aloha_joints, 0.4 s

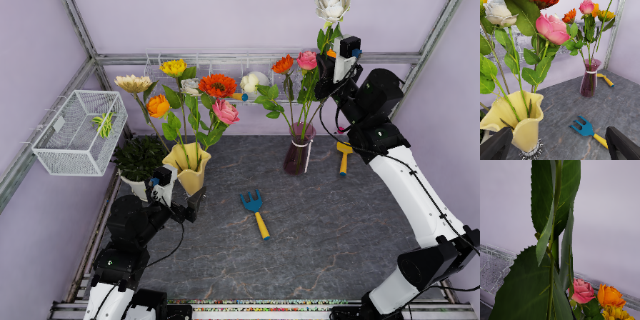R joints 20 94 107 0 -3 -9, 467 -128 549, 90 38 24, 35 -93 15, 4. L joints -8 33 40 -14 20 4, 255 202 324, 87 -48 -12, -49 -87 -3, 88. Camera -139 64 889, 64 0 -77, 0 -100 0
[-0.148, 0.581, 0.706, -0.243, 0.344, 0.070, 0.99, 0.354, 1.638, 1.872, 0.003, -0.054, -0.158, 0.04]

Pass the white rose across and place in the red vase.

[-0.063, 0.580, 0.730, -0.291, 0.375, 0.051, 1.00, 0.326, 1.742, 1.979, -0.041, 0.023, -0.175, 0.00]
